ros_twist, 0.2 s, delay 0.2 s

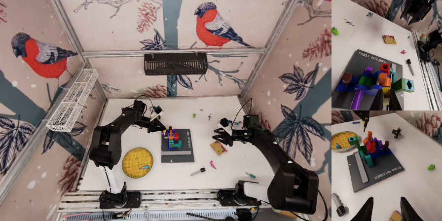R 282 -210 180, 37 77 -53, 90 -44 -1, 35. L 335 79 175, -9 -90 -43, -91 -11 41, 10. Camera -119 63 883, 64 0 -77, -2 -100 -1

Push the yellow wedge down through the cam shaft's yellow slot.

right_twist: {linear: {x: 0.000, y: 0.000, z: 0.000}, angular: {x: 0.00, y: 0.00, z: 0.00}}
right_gripper: {position: 0.035}
left_twist: {linear: {x: -0.001, y: 0.001, z: -0.040}, angular: {x: -0.10, y: 0.01, z: 0.00}}
left_gripper: {position: 0.000}
